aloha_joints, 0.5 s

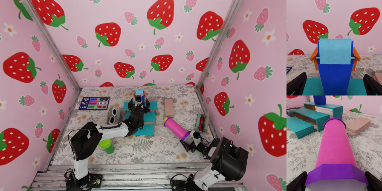R joints -36 101 23 12 -71 -64, 285 -317 47, 68 68 -27, 70 -71 0, 96. L joints -47 114 71 37 -51 -4, 453 13 221, 99 7 -8, 7 -100 -2, 96. Camera -77 -64 900, 64 6 -76, 7 -100 -2
[-0.826, 1.987, 1.240, 0.639, -0.884, -0.071, 0.99, -0.635, 1.755, 0.410, 0.208, -1.248, -1.118, 0.99]

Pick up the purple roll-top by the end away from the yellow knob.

[-0.826, 1.987, 1.240, 0.639, -0.884, -0.071, 1.00, -0.634, 1.751, 0.403, 0.218, -1.245, -1.111, 0.57]
